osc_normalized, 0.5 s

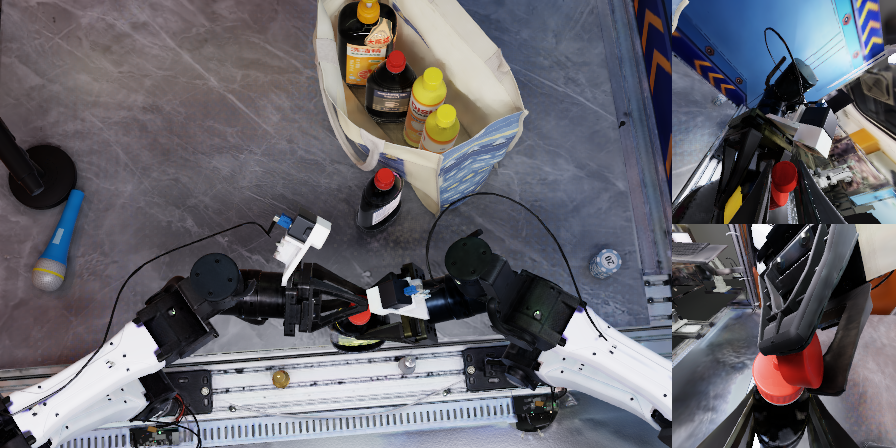R 59 -37 268, -9 94 -34, 100 9 -3, 40. L 73 -28 336, -14 -99 -2, -58 7 81, 27. Camera -112 13 1376, 27 -2 -96, -8 -100 0

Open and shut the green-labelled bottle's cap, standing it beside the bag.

[0.003, 0.001, 0.001, 0.000, 0.000, 0.000, 1.00, 0.036, -0.004, -0.018, 0.080, 0.572, 0.019, 0.53]
